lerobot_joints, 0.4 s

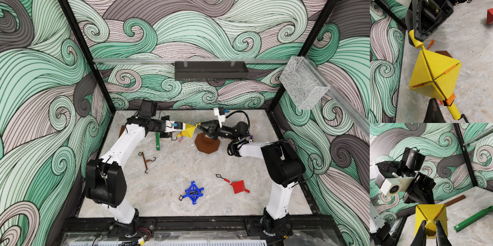R joints 21 111 58 75 -58 44, 377 -4 265, 15 97 20, 91 -6 -41, 12. L joints -13 94 82 -39 46 79, 374 93 241, 27 -79 -54, -85 6 -52, 0. Camera -135 75 876, 65 -1 -76, -1 -100 1
{"right_j1.pos": 21.4, "right_j2.pos": 111.3, "right_j3.pos": 57.9, "right_j4.pos": 74.8, "right_j5.pos": -57.9, "right_j6.pos": 43.8, "right_grip.pos": 13, "left_j1.pos": -12.9, "left_j2.pos": 94.2, "left_j3.pos": 82.2, "left_j4.pos": -39.0, "left_j5.pos": 45.6, "left_j6.pos": 79.0, "left_grip.pos": 0}

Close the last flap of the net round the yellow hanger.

{"right_j1.pos": 21.6, "right_j2.pos": 111.4, "right_j3.pos": 58.1, "right_j4.pos": 75.6, "right_j5.pos": -58.6, "right_j6.pos": 44.3, "right_grip.pos": 0, "left_j1.pos": -10.9, "left_j2.pos": 94.2, "left_j3.pos": 83.6, "left_j4.pos": -44.0, "left_j5.pos": 48.6, "left_j6.pos": 82.5, "left_grip.pos": 0}
